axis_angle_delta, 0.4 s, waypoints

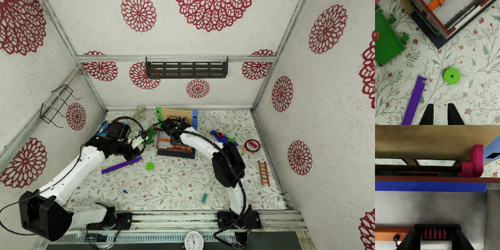R 375 -33 132, 48 -8 -87, -13 -99 2, 40. L 279 187 179, 37 -29 -88, -74 -67 -9, 15. Camera -130 -64 879, 64 0 -77, -1 -100 0

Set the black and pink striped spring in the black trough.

right position: -0.1 0.0 0.2; gripper: 5.8
left rotation: -0.76 0.48 -0.44 0.1; gripper: 1.4
